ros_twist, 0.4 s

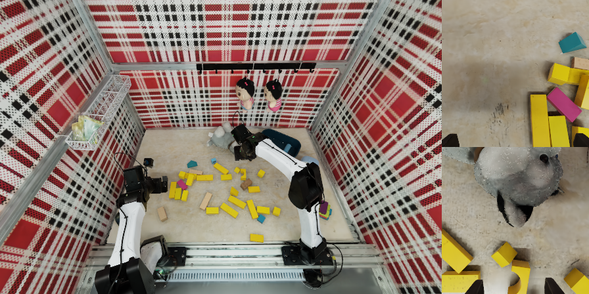R 434 -59 134, 42 3 -91, 9 -100 0, 45. L 285 352 149, 70 -1 -72, 0 -100 1, 89. Camera -119 52 888, 63 0 -78, 0 -100 -1

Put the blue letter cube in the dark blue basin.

right_twist: {linear: {x: 0.048, y: 0.232, z: -0.066}, angular: {x: -0.01, y: -0.10, z: 0.42}}
right_gripper: {position: 0.045}
left_twist: {linear: {x: 0.000, y: 0.000, z: 0.000}, angular: {x: 0.00, y: 0.00, z: 0.00}}
left_gripper: {position: 0.090}
